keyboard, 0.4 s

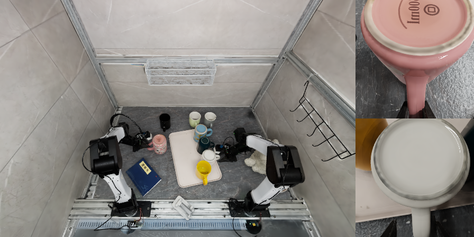R 264 837 382, -61 79 -4, -4 2 100, 42. L -191 822 458, 71 70 13, 17 1 -99, 16. Camera 891, 0 77 64, 100 0 0

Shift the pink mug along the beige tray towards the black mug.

R> x1 L> w1 x16
